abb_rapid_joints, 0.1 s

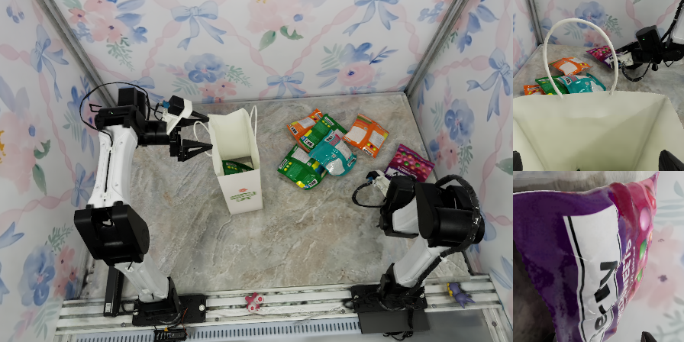R joints -10 104 19 55 29 -75, 336 -449 32, 66 -61 -44, 33 -28 90, 51. L joints 3 105 105 -76 75 75, 372 165 327, 12 -96 -26, -99 -12 0, 83. Camera -103 46 970, 49 0 -87, -5 -100 -2
T_ROB_R: MoveAbsJ [-10.2,103.6,18.9,54.9,29.2,-75.3], vmax, fine, tool0;
T_ROB_R: g_MoveTo 51.4;
T_ROB_L: MoveAbsJ [3.2,104.8,105.4,-75.9,75.0,75.0], vmax, fine, tool0;
T_ROB_L: g_MoveTo 83.2;

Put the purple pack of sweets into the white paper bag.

T_ROB_R: MoveAbsJ [-12.9,106.4,24.0,52.4,24.8,-77.1], vmax, fine, tool0;
T_ROB_R: g_MoveTo 51.9;
T_ROB_L: g_MoveTo 81.2;
